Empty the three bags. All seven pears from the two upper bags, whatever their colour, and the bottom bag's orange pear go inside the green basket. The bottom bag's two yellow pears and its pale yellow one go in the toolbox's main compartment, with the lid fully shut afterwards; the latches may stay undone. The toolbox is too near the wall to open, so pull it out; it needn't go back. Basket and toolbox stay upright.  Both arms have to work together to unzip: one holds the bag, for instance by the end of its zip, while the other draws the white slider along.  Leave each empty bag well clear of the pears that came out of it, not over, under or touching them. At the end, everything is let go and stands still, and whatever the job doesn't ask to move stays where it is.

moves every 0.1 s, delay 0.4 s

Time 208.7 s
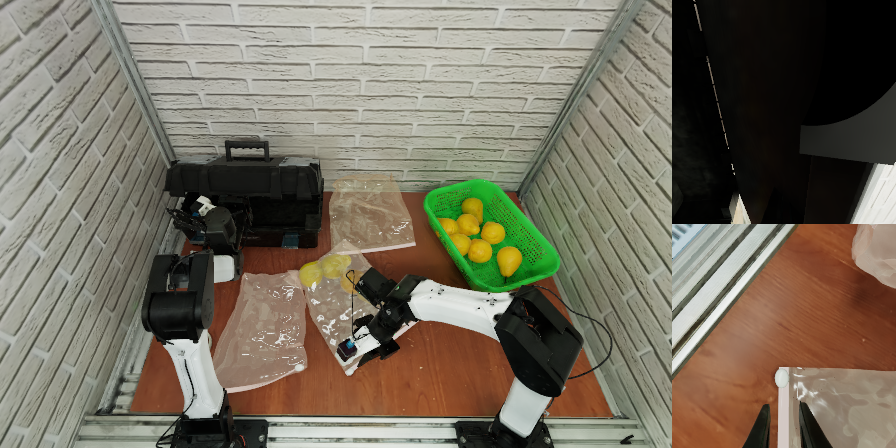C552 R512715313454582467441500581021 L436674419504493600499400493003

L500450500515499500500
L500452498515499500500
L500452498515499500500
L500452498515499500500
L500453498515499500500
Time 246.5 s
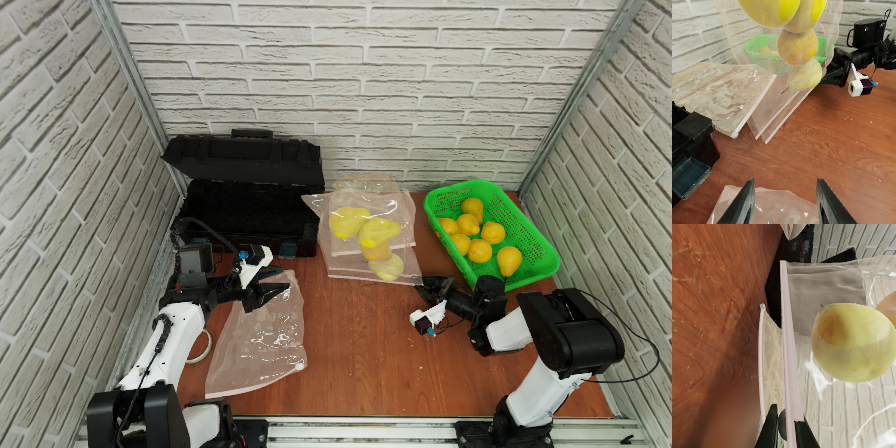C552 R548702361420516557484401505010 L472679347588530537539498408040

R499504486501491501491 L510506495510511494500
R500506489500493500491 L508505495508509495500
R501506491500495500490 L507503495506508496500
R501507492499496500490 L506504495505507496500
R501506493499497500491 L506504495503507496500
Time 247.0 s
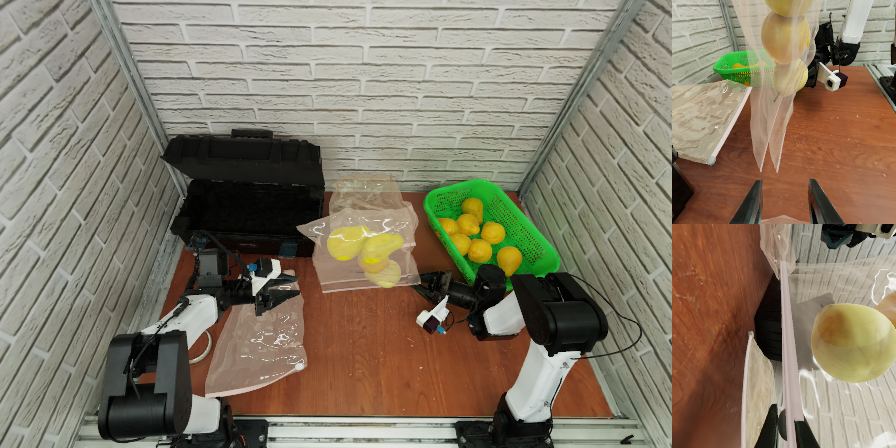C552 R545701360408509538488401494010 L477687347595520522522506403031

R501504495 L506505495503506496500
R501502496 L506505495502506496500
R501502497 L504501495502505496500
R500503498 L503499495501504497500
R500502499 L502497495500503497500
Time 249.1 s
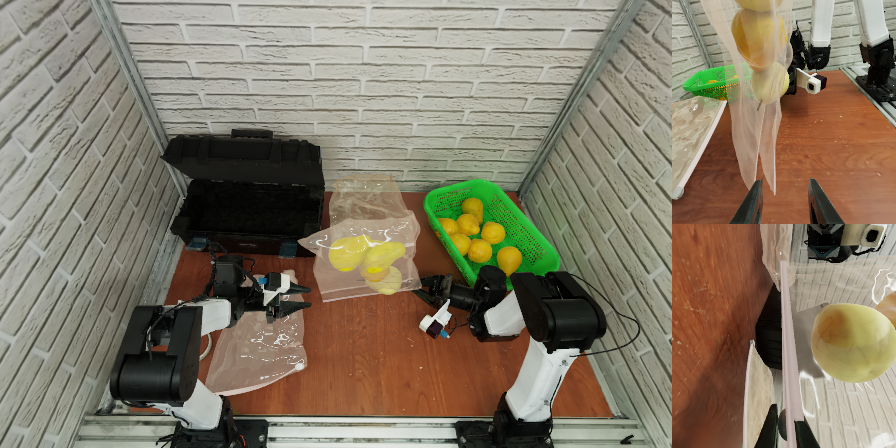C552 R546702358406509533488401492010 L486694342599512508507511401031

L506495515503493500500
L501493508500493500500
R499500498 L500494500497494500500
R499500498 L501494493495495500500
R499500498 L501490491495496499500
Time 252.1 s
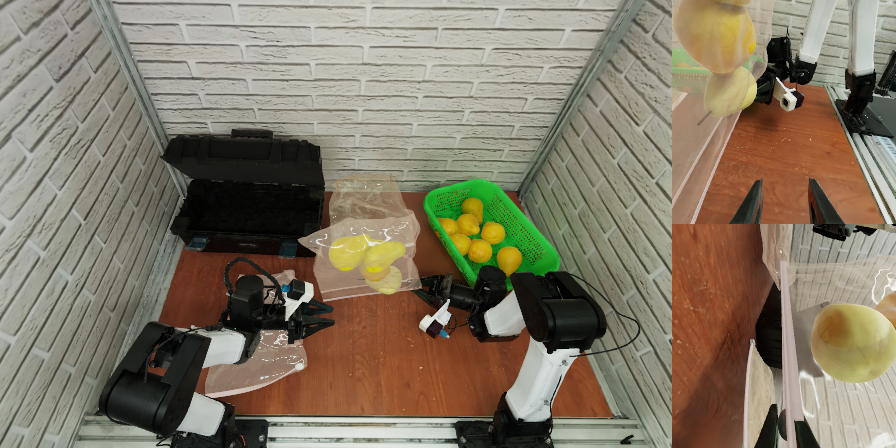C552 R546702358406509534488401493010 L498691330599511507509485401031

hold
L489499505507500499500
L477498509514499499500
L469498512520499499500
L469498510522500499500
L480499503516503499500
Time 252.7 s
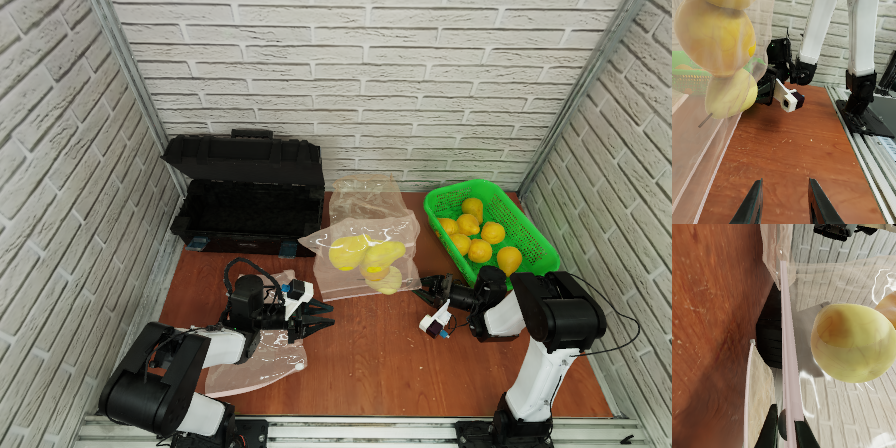C552 R546702358406509534488401493010 L498691331599511507509486401031

L487499505512504499500
L491499509509505498500
L492499513507503498500
L494498512505503498500
L497497510504503498500
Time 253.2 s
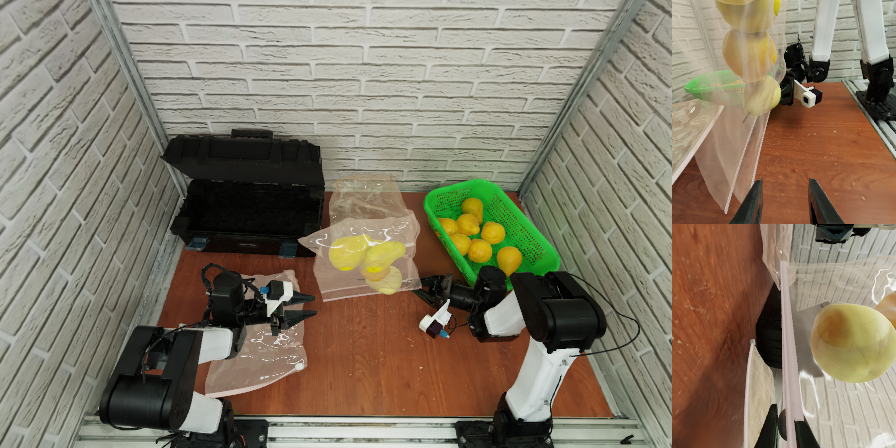C552 R546703358406509534488401493010 L487689336599507515514507401031

L498497510503503498500
L498498510
L498499510
L498498510
L499500509
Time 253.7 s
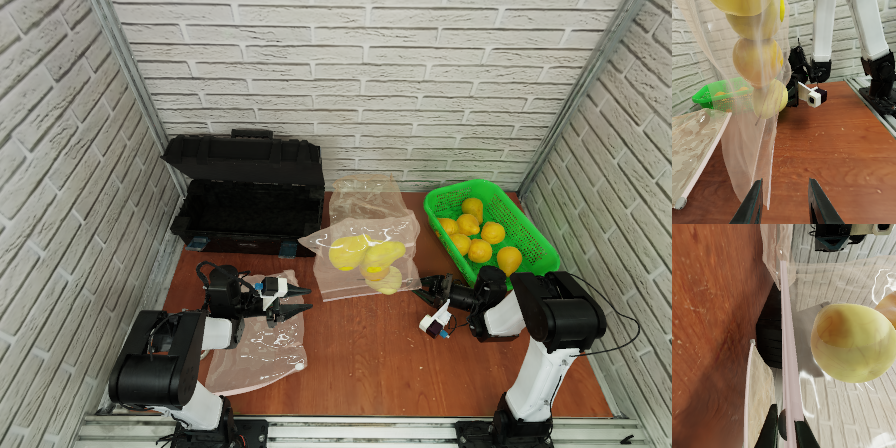C552 R546703358406509534488401493010 L485689340599505513512514402031

L498502506497501499500
L498504503497501499500
L498504502497501499500
L498503501
L499503501
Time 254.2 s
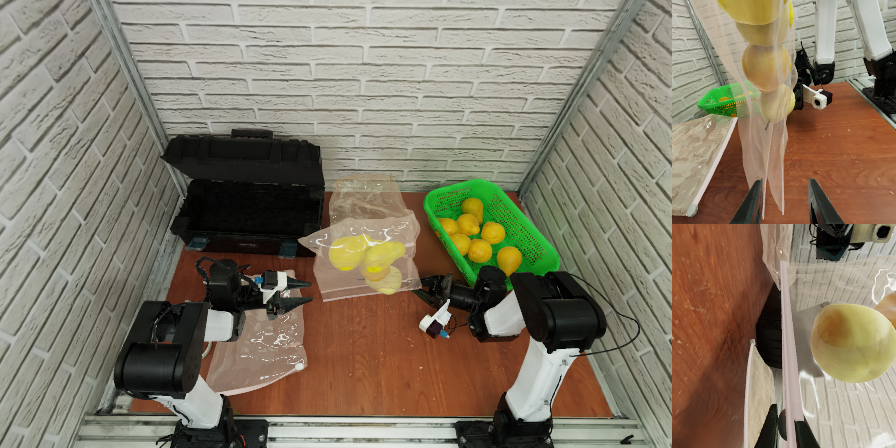C552 R546703358406509534488401493010 L485687344599503512512517402031

L499503501
L499502501
hold
hold
hold
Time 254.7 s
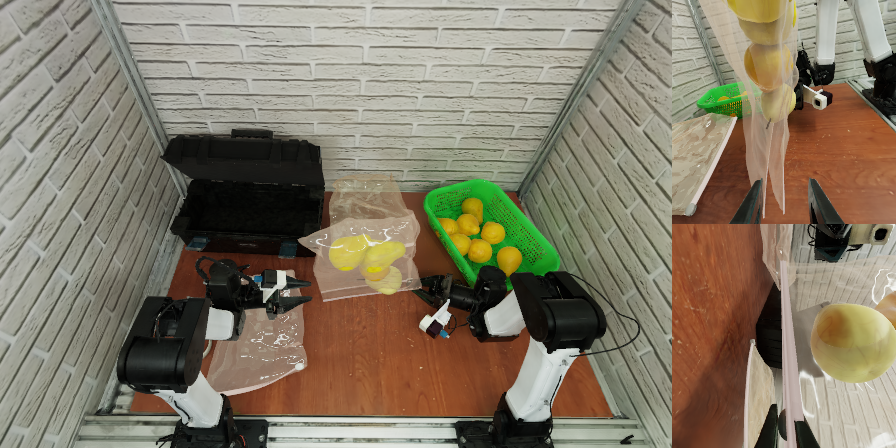C552 R546703358406509534488401493010 L485688344599503512511515402031

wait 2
L507499502
L513498504
L519497505500500499500
L522496506
L522496507501498498500
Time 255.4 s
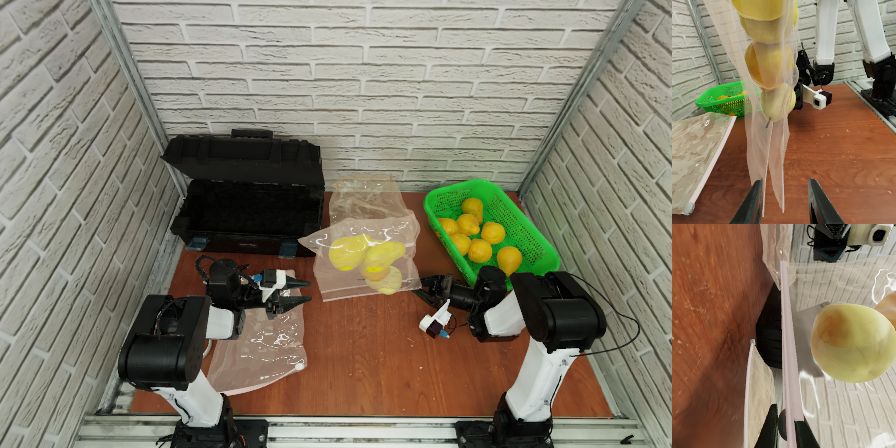C552 R546703358406509534488401493010 L484688344599503511511514402031

L519494508502497498500
L516494508502497498500
L510494507502496499500
L509495506502497499500
L509496505501497499500
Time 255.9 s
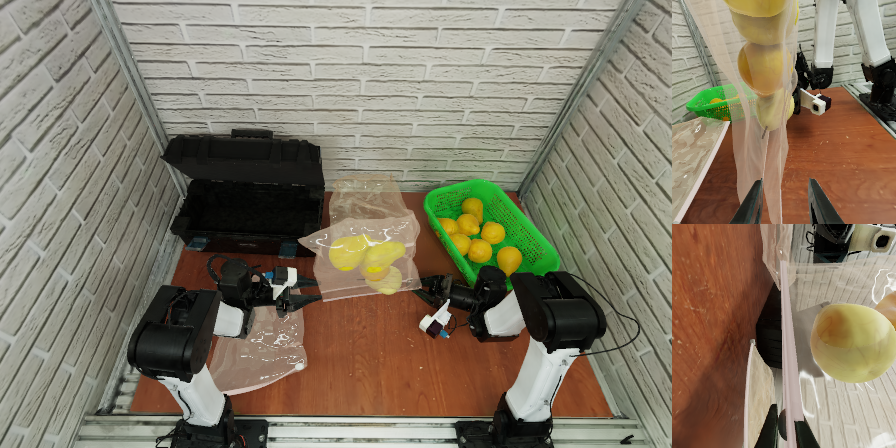C552 R546703358406509534488401493010 L491688345600502508508513401031

L511496504501498499500
L511497504
L511498505501497499500
L509498505501497499500
L506498505501497499500
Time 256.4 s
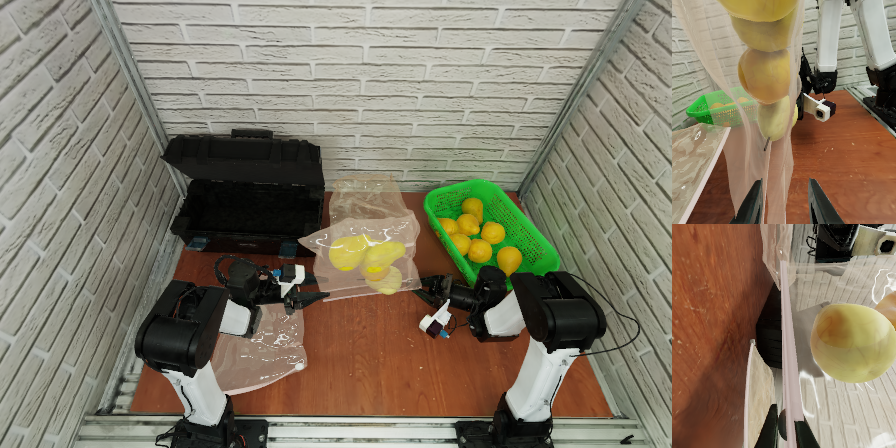C552 R546703358406509534488401493010 L495687346600500509509513401031

L503497505501497499500
L502497504501497499500
L502498504501497500500
L502498504502497500500
L502498504502497500500
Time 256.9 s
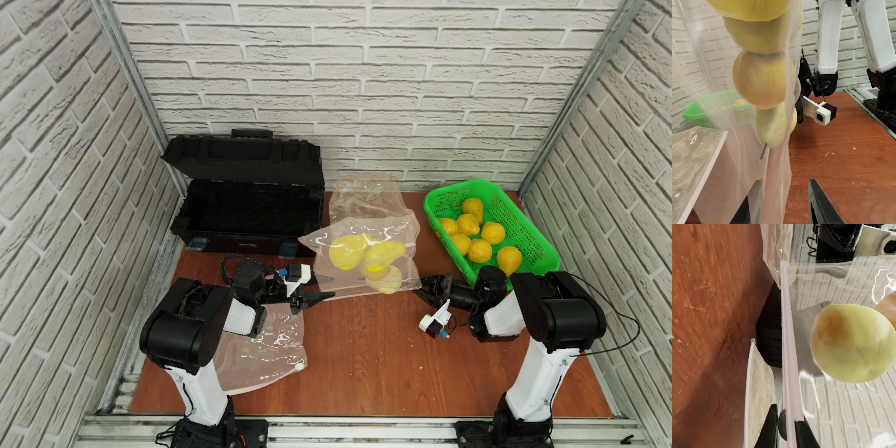C552 R546703358407509534488401493010 L498687346600500508508513401031

L501498503
L501498502
L500498501
L500498500
hold
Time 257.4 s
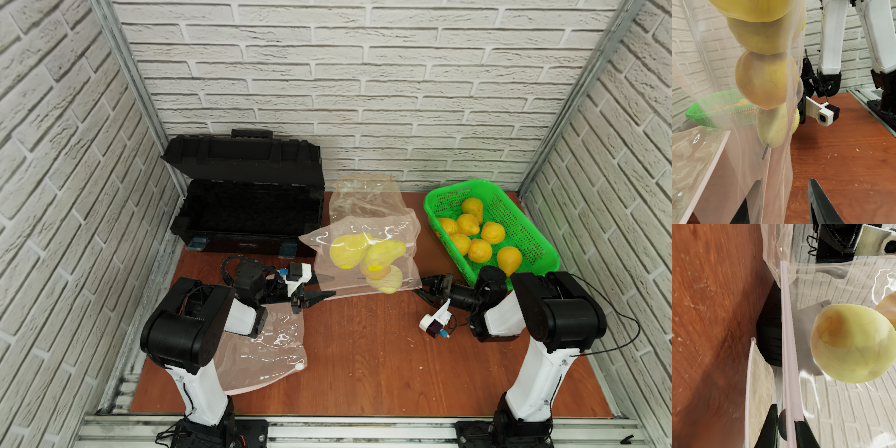C552 R546703358407509535488401493010 L498687347599499510510513401031

hold
hold
hold
hold
hold
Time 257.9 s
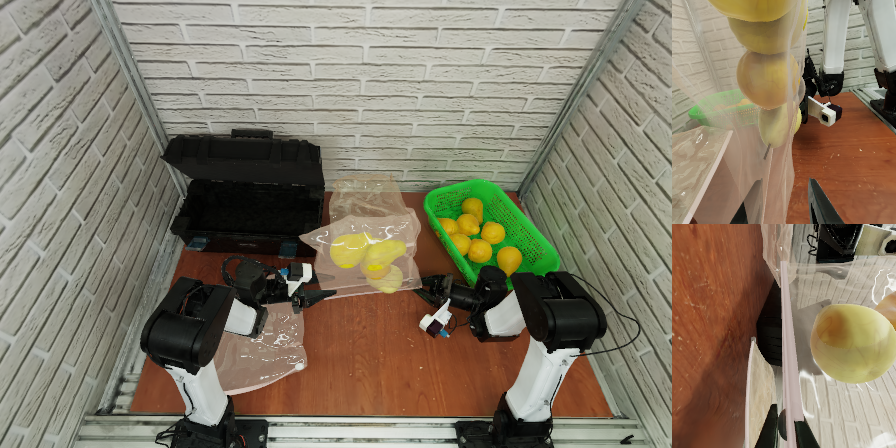C552 R546703358407509535488401493010 L499687348599499511511514402031

hold
hold
hold
hold
L501500494496501499500
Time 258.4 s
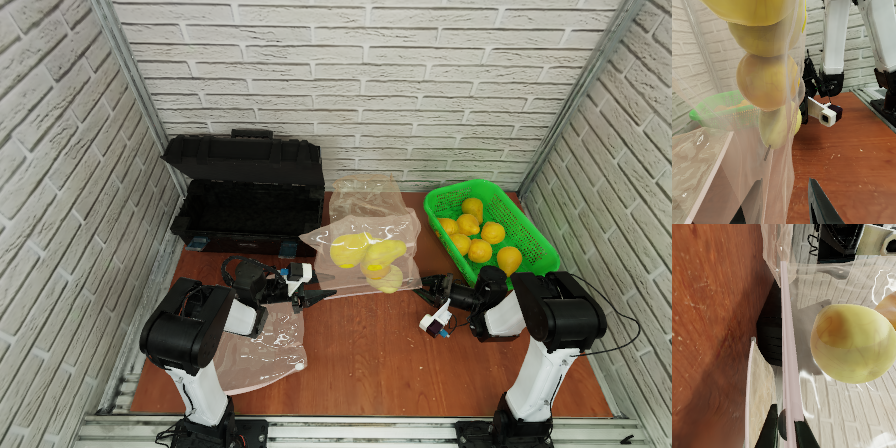C552 R546703358407509535488401493010 L499686347599499511511514402031

L502500487493501499500
L503500481490501498500
L503499477488502498500
L502500477487502498500
R502501504 L502500478487502498500
R502501505499503500491 L501501483490502499500
R503501506499504499491 L502502482490503499500
R503501507499504499491 L502502481489504499500
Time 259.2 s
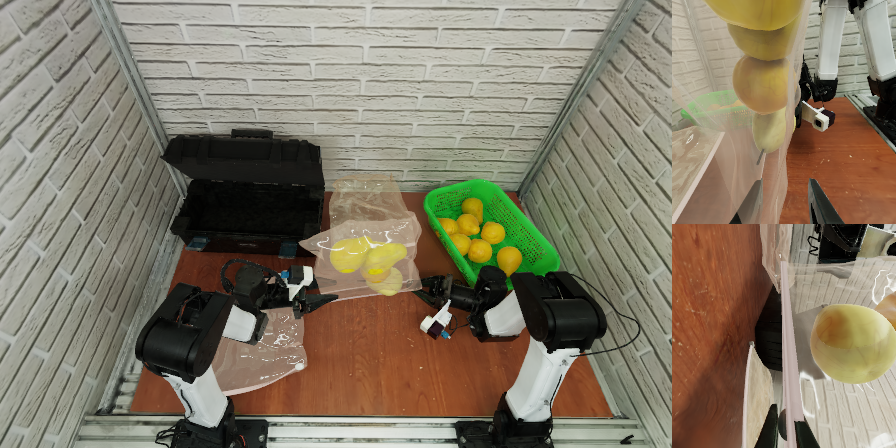C552 R546702357406508532489401492010 L500685343599499511511508401031

R503502507499505499491 L502502479489504499500
R503501508499505499491 L502502480491505499500
R502500505499503500491 L502503482492505499500
L501503485492504499500
R500499498 L501503484492503499500
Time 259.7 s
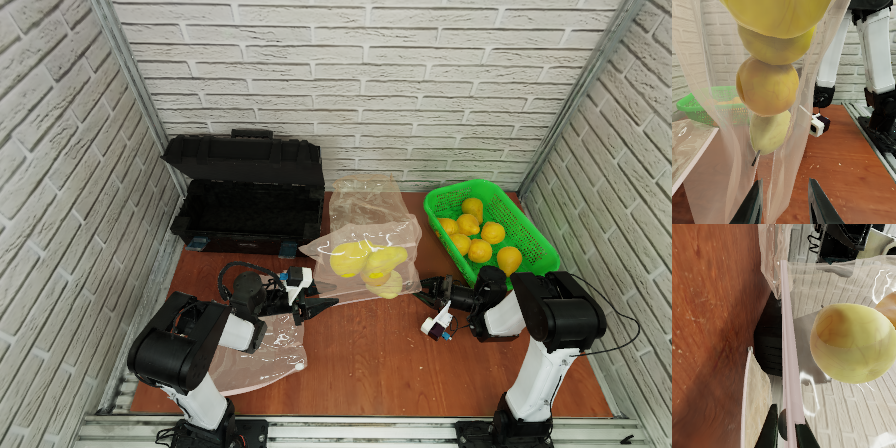C552 R545702356405508530489401492010 L500684340599498514514498401031

R500499498 L501502483492503499500
R500498498 L500501485494503499500
R499498497 L500502490495502500500
R499499497 L499503493496502500500
R499499498 L499505493496502500500
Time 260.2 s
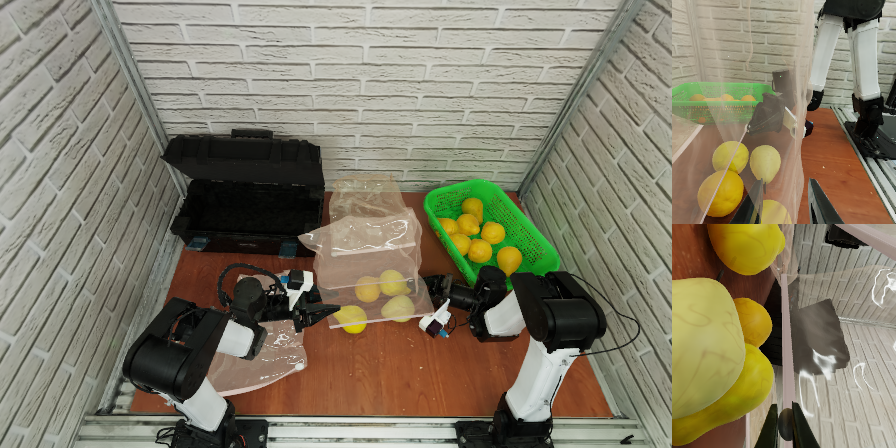C552 R546703359407509536488401493010 L501683335599497511511491401031

L499507494496502501500
L500507494496502501500
L500506495497502501500
L500505496497502500500
L500504497
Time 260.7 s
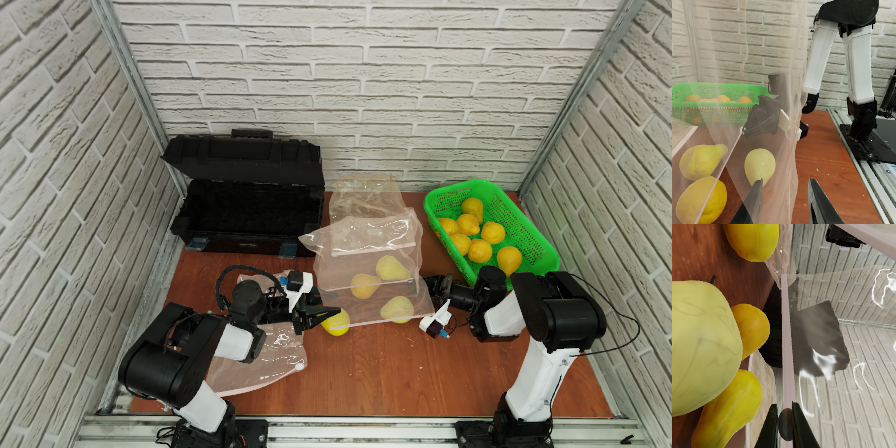C552 R546703358406509534488401494010 L501682334599497510510489401031

L500503498
hold
hold
hold
hold
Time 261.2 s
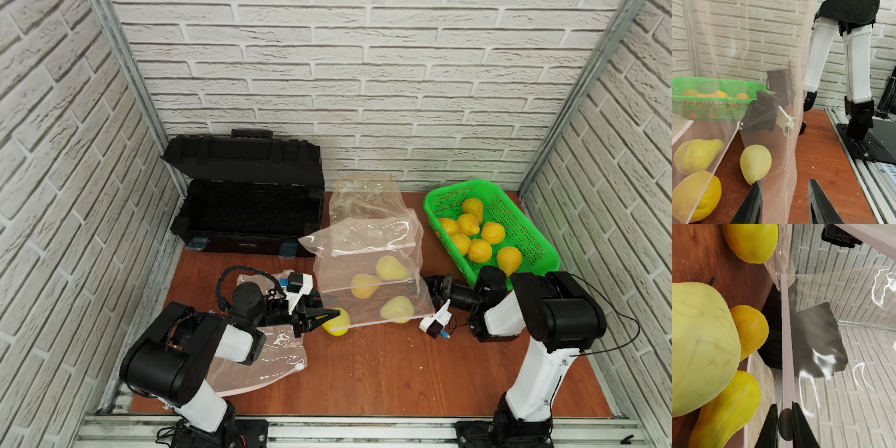C552 R546702358406509534489401493010 L501684333600497510509485402031

hold
hold
L486500499
L473501498
L464500496500500501500
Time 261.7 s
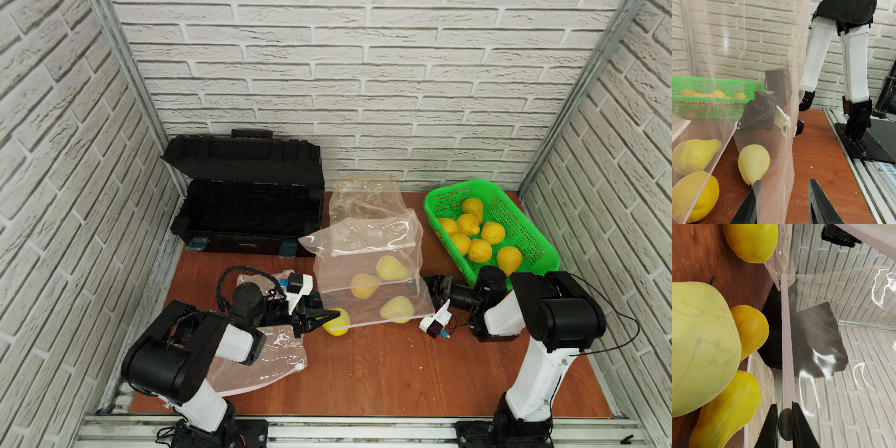C552 R546703358406509534489401493010 L501684332600497509508485401031

L463497495501501502500
L474490493502502506504
L483488492501502511500
R502485500499502500490 L492490494499502513507
R505470501498505500490 L494498498494500515505
